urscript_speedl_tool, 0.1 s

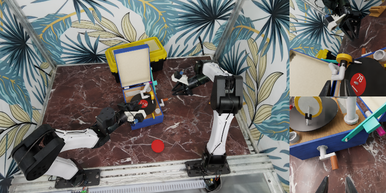R 152 772 535, -81 58 -11, -3 14 99, 28. L -39 698 415, 71 10 70, 36 80 -48, 23. Camera 882, -1 84 55, 100 1 0

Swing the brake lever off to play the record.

speedl(in_tool([0.000, 0.000, 0.000, 0.00, 0.00, 0.00]), a=5) # right
rq_move(180) # right
speedl(in_tool([0.003, 0.034, -0.045, 0.24, -0.85, -0.80]), a=5) # left
rq_move(195) # left
